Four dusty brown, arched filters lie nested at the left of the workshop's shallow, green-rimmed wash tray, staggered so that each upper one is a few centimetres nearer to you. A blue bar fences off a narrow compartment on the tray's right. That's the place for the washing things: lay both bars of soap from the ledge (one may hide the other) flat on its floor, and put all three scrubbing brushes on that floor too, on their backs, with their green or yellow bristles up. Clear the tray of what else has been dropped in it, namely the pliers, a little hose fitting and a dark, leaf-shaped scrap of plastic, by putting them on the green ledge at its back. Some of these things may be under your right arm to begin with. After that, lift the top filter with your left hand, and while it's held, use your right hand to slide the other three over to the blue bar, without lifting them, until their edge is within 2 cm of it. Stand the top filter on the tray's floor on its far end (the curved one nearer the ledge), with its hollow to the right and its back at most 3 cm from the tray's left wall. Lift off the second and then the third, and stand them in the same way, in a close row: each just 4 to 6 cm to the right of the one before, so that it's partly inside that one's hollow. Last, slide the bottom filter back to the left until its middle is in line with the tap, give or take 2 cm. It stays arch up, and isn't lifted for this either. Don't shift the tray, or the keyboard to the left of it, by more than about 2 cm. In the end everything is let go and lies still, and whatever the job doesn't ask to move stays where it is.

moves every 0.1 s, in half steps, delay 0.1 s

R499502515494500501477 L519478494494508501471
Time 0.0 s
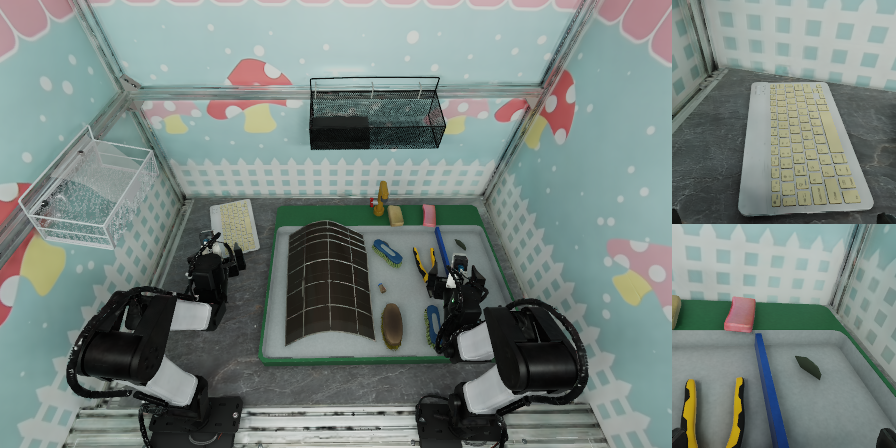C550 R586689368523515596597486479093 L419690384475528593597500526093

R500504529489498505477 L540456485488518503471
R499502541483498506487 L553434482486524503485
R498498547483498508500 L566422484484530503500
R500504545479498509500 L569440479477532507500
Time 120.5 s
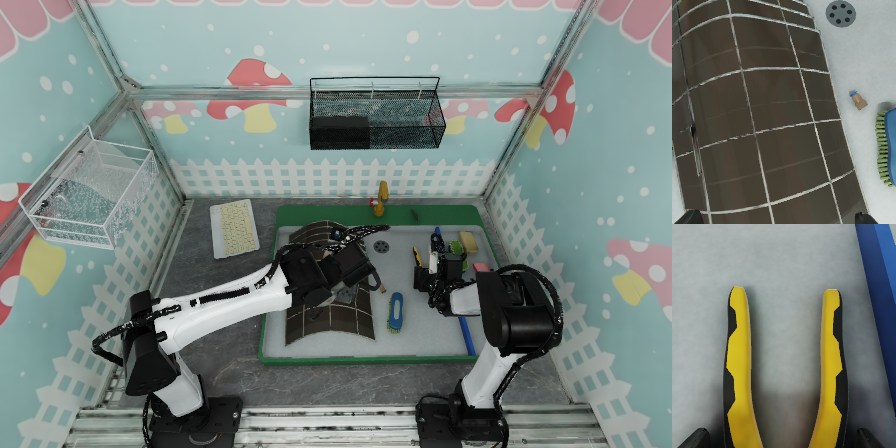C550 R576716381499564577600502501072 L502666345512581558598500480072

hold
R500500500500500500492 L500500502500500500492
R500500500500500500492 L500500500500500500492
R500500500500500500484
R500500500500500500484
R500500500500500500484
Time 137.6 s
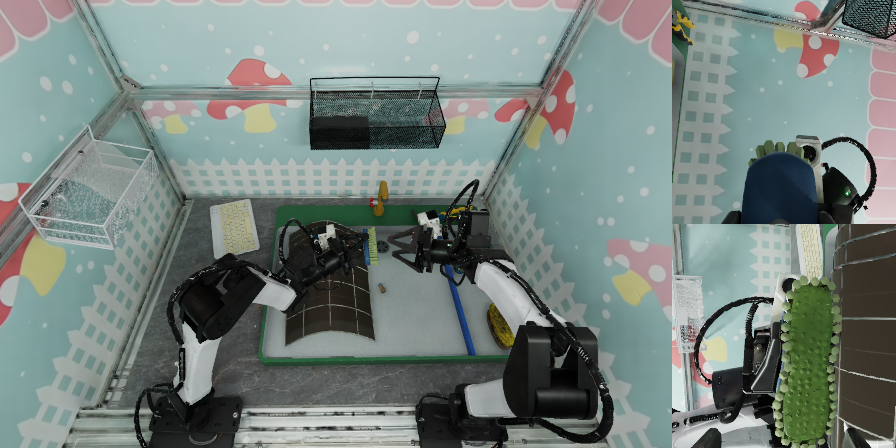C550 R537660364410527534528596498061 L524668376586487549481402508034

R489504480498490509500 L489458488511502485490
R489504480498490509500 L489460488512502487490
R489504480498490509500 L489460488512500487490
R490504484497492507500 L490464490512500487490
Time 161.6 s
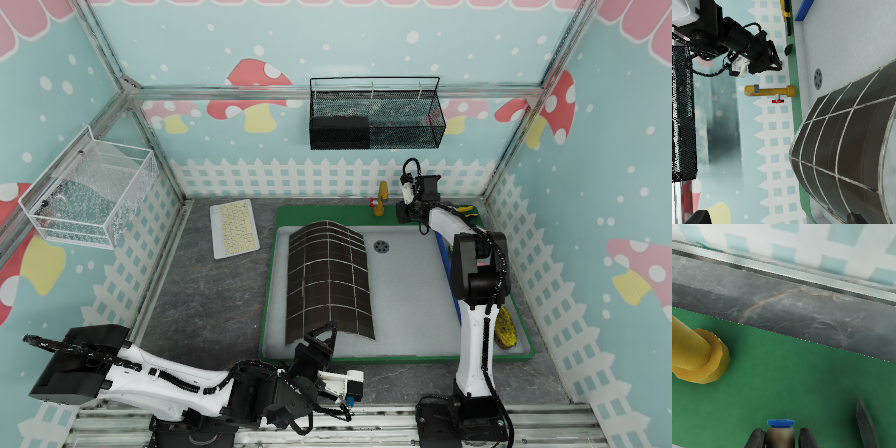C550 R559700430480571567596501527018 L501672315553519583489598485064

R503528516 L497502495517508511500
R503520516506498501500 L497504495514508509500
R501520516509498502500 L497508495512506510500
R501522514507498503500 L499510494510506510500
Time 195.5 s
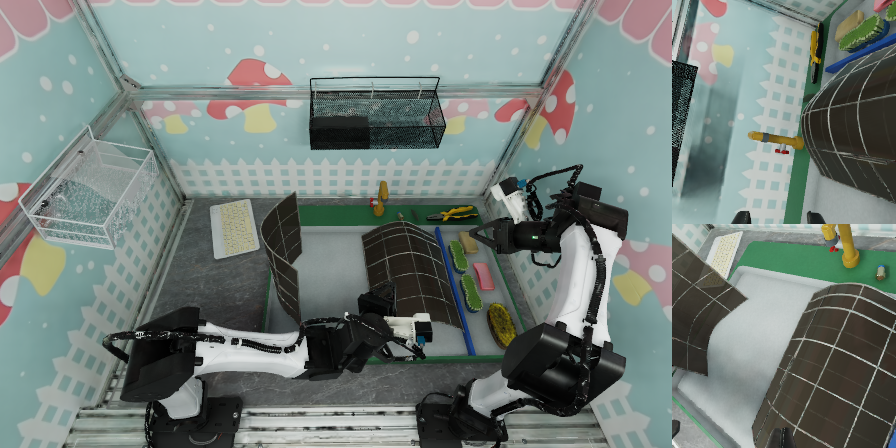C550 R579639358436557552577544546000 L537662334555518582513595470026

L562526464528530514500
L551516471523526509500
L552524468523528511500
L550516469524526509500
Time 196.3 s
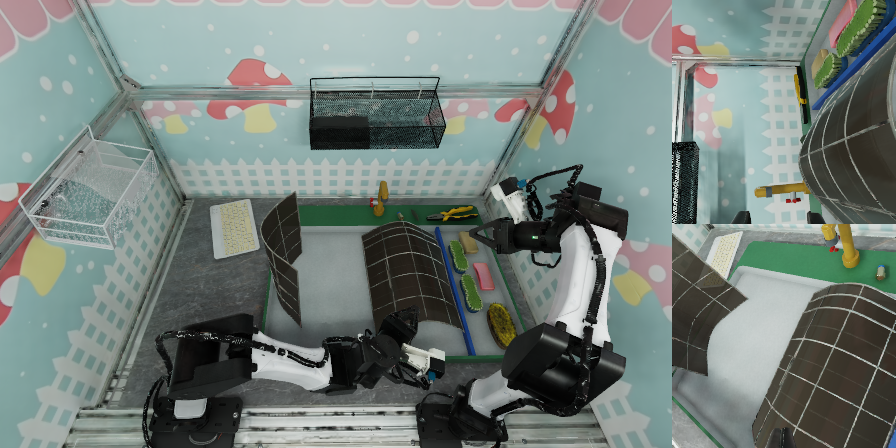C550 R579639358436557552577544546000 L549673327568514572492599488026

L535492480514518499500
L535496480513516501500
L531494481510516500500
L529488481510514498500
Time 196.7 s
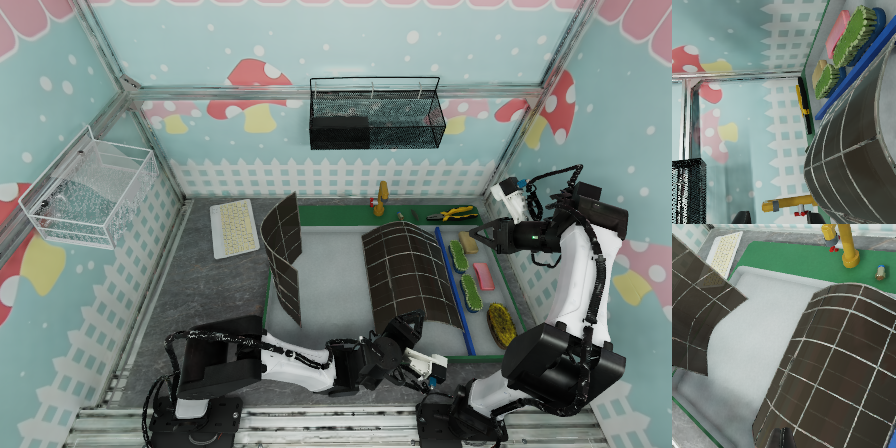C550 R579639358436557552577544546000 L552675326571513569488599493026

L529490481510514498500
L529492481510514498500
L525492484507512496500
L520488488505510497500
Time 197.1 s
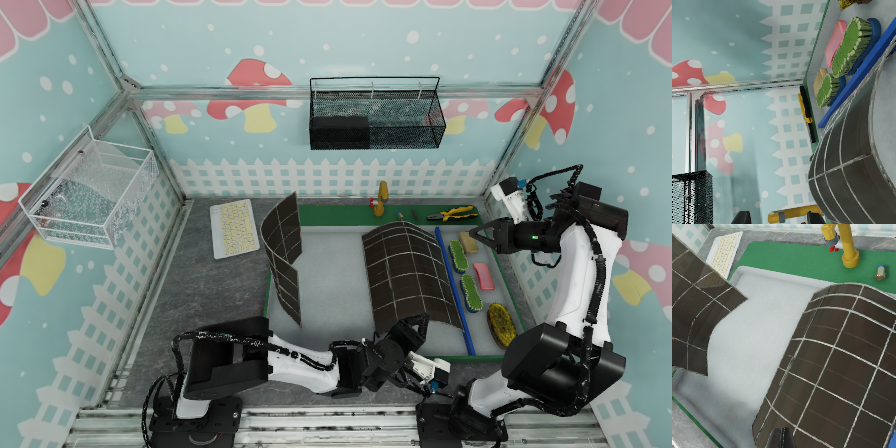C550 R579639358436557552577544546000 L554676325573512567486599497026

L516484488503508495500
L514482489503508493500
L512484491503508493500
L512486491503508493500
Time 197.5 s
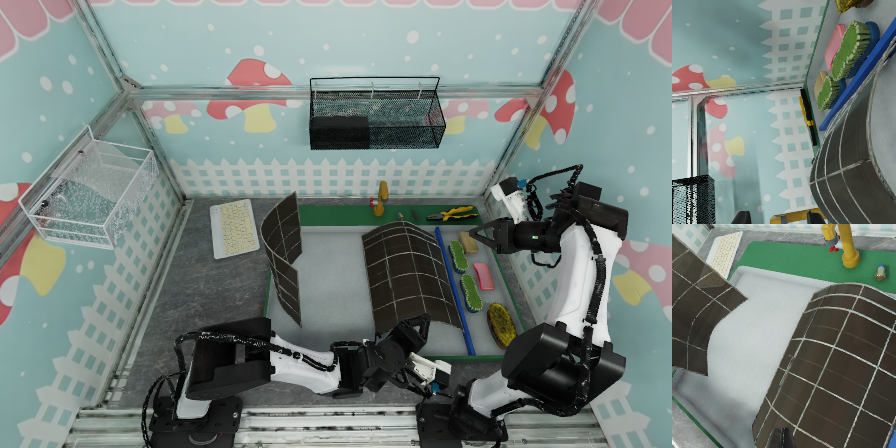C550 R579639358436557552577544546000 L555676324573512567486599498026

L510488492501506496500
L507492494
L505496497
hold
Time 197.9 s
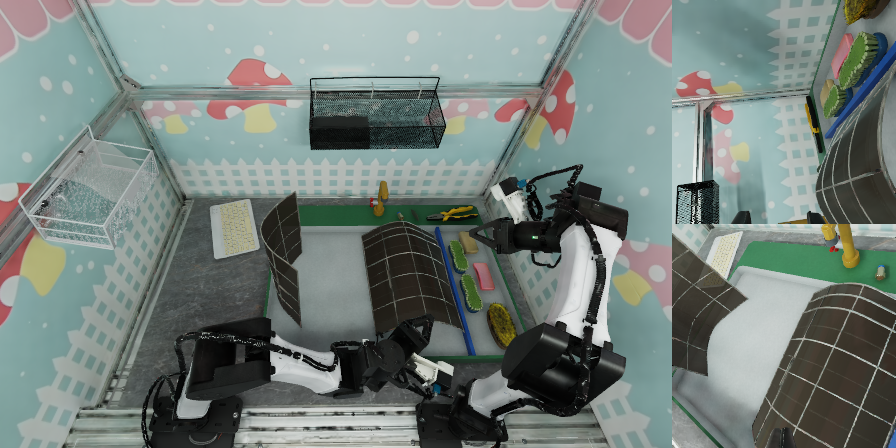C550 R579639358436557552577544546000 L556674323576510565488599499026

hold
hold
hold
L503530503500500500530
L508558508500500500530
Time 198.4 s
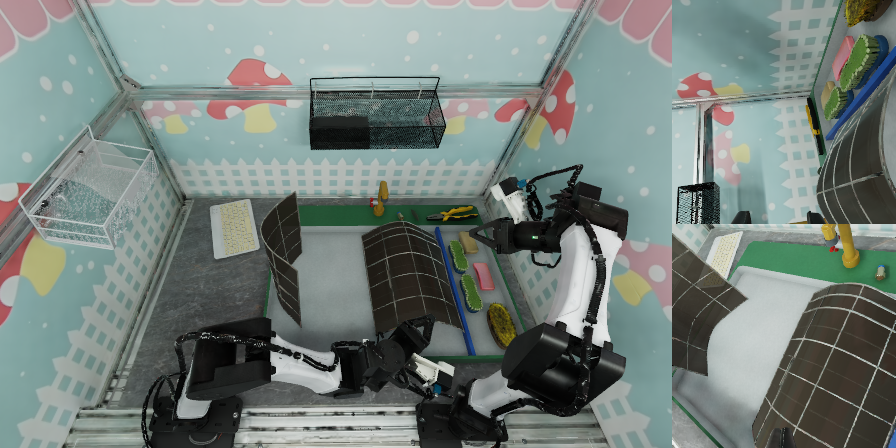C550 R579639358436557552577544546000 L556674323576510565488599499032

L511584512500500500517
L507590515
L503552512
L508526519500498492500
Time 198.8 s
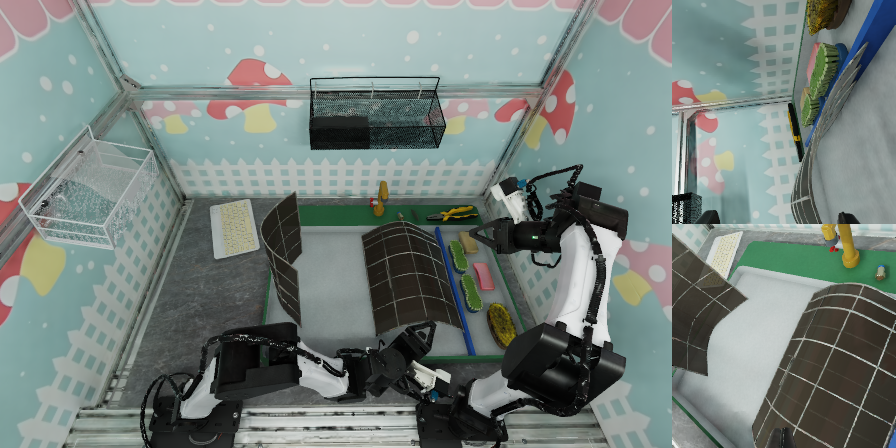C550 R579639358436557552577544546000 L559689323576512564485599499056

L514512528500498492500
L512508528500498492500
L515508532
L517504531
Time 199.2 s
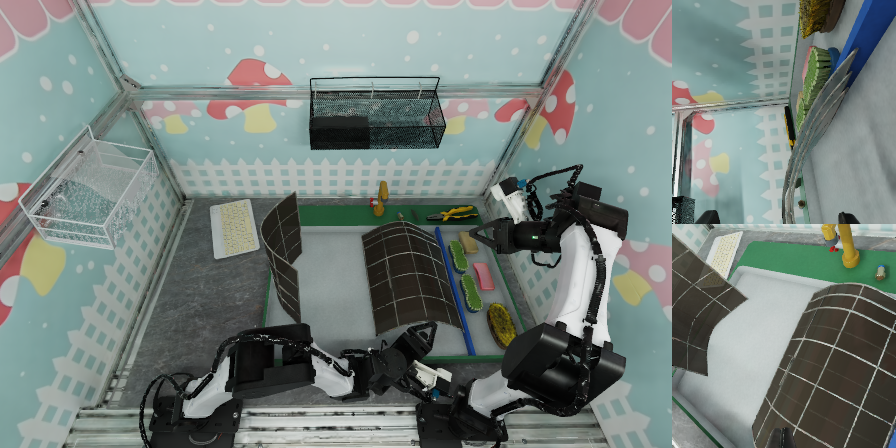C550 R579639358436557552577544546000 L561692325576510564488599499056

L523498530
L513500524
L509508521
L506516519499498506500
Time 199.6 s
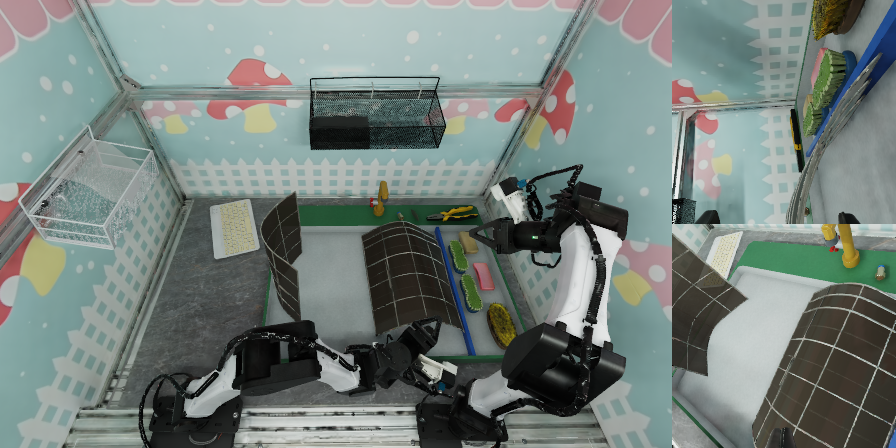C550 R579639358436557552577544546000 L565691328577507564492600499056

L509518523497498507500
L507518525497498507500
L506518525497498507500
L507518523499498506500
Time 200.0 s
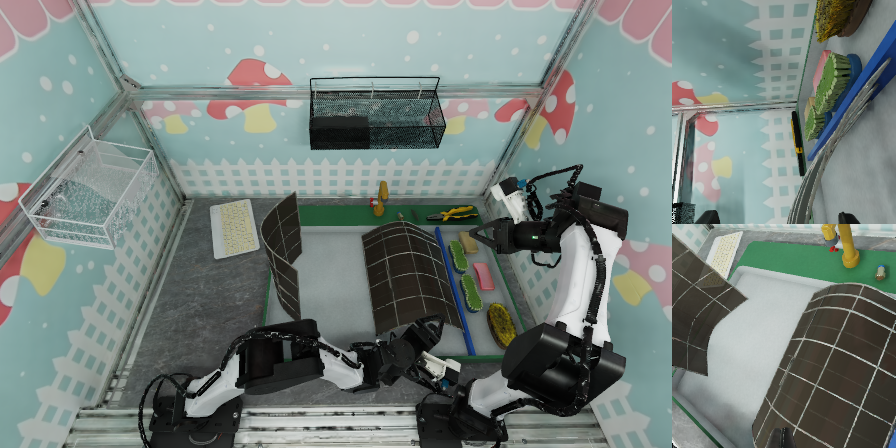C550 R579639358436557552577544546000 L567691330577507564492600499056

L502520518497498507500
L499520513497498507500
L494518511497498507500
L494516511499498506500
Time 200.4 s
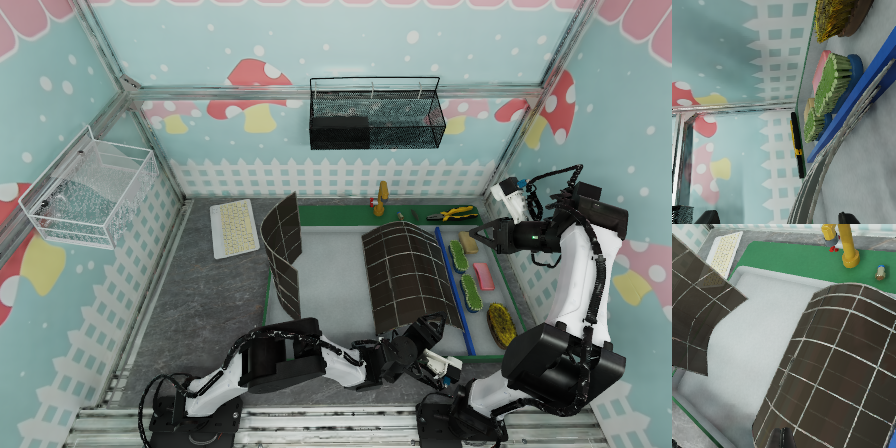C550 R579639358436557552577544546000 L568691331577507564491600499056

L494516511499498506500
L494516511499498506500
L494514511
L495510507
L498506502
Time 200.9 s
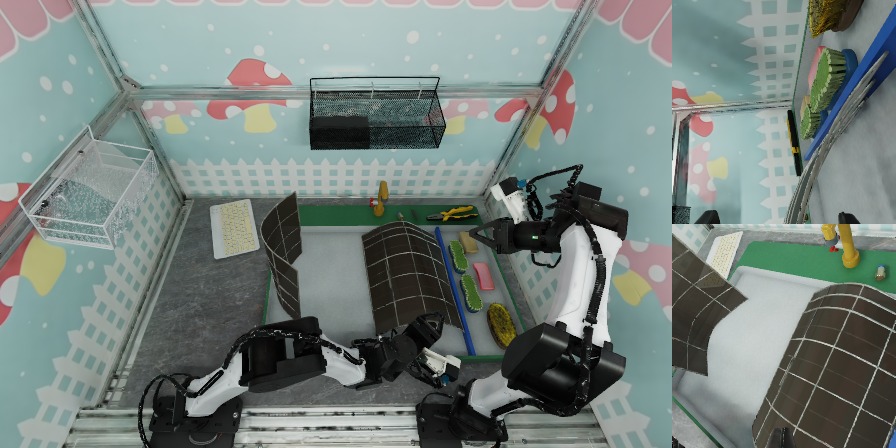C550 R579639358436557552577544546000 L568693332576509564489599498056

hold
hold
hold
hold
